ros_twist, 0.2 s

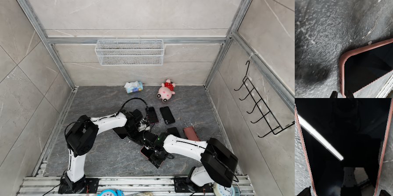R 128 -132 32, -2 -1 -100, 74 -68 0, 71. L 219 -21 36, -35 -41 -84, -54 -65 54, 12. Camera -117 -57 888, 64 -1 -77, -1 -100 0

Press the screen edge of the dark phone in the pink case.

right_twist: {linear: {x: 0.002, y: -0.006, z: -0.011}, angular: {x: 0.00, y: 0.00, z: 0.00}}
right_gripper: {position: 0.071}
left_twist: {linear: {x: 0.000, y: 0.000, z: 0.000}, angular: {x: 0.00, y: 0.00, z: 0.00}}
left_gripper: {position: 0.011}
